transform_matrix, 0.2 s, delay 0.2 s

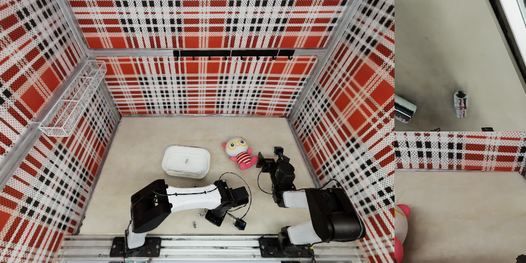R 379 -305 116, 97 -6 -22, -5 -100 4, 87. L 108 -27 46, 0 3 -100, -86 50 2, 28. Camera -114 51 886, 64 0 -77, 0 -100 0
right matrix: 0.218 -0.054 0.974 0.379 0.026 -0.998 -0.062 -0.305 0.976 0.039 -0.217 0.116; gripper: 0.087
left matrix: -0.503 -0.864 -0.003 0.108 -0.864 0.503 0.027 -0.027 -0.022 0.016 -1.000 0.046; gripper: 0.028

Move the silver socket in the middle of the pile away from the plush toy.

right matrix: 0.218 -0.054 0.974 0.379 0.026 -0.998 -0.062 -0.305 0.976 0.038 -0.216 0.116
left matrix: -0.481 -0.877 0.000 0.106 -0.877 0.481 0.008 -0.030 -0.007 0.004 -1.000 0.026; gripper: 0.029
